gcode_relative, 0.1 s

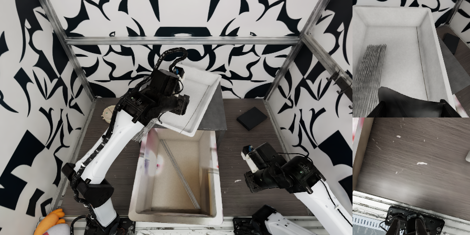R 128 -241 218, 26 6 -96, 29 -96 2, 20. L 372 26 393, 68 -41 -60, -47 -88 7, 61. Camera -106 48 903, 61 -1 -79, 0 -100 1

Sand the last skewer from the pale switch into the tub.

T1 G91 G1 X-0.7 Y0.3 Z0.4 A0.2 B-0.1 C0.2 S21.2
T2 G91 G1 X5.8 Y-0.8 Z-9.3 A1.0 B1.0 C-0.1 S56.8
